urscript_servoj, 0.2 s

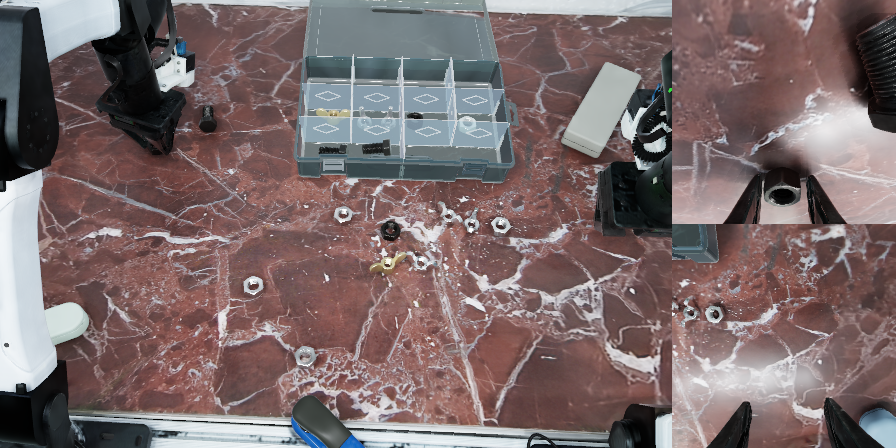R joints 1 69 56 -61 1 1, 247 -303 141, 28 -1 -96, 0 -100 1, 49. L joints -3 130 101 -61 0 17, 429 281 15, -2 0 -100, -34 -94 0, 31. Camera -124 -5 708, 53 3 -85, 5 -100 0
servoj([0.0254, 1.2049, 0.9819, -1.0580, 0.0125, 0.0148]) # right
rq_move(123) # right
servoj([-0.0453, 2.2745, 1.7639, -1.0695, -0.0028, 0.2897]) # left
rq_move(172) # left

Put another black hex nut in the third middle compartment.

rq_move(121) # right
servoj([-0.0452, 2.2748, 1.7639, -1.0696, -0.0037, 0.2900]) # left
rq_move(224) # left
